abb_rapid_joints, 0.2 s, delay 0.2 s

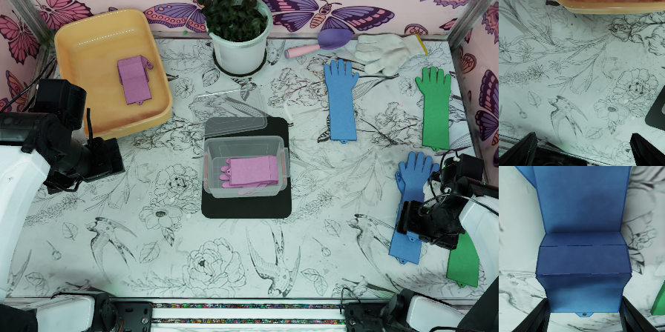R joints -19 78 41 -54 0 0, 183 -366 41, -1 1 -100, -33 -94 0, 66. L joints -2 82 74 -74 -4 -22, 269 305 174, 15 5 -99, 34 -94 0, 91. Camera 5 5 864, 38 0 -93, 0 -100 1
T_ROB_R: MoveAbsJ [-18.7,77.5,40.8,-53.8,0.0,0.5], vmax, fine, tool0;
T_ROB_R: g_MoveTo 65.7;
T_ROB_L: MoveAbsJ [-2.2,81.9,74.4,-74.2,-4.2,-22.0], vmax, fine, tool0;
T_ROB_L: g_MoveTo 91.3;

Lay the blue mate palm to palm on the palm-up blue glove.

T_ROB_R: MoveAbsJ [-18.3,72.8,34.1,-51.3,0.3,0.7], vmax, fine, tool0;
T_ROB_R: g_MoveTo 50.5;
T_ROB_L: g_MoveTo 91.4;
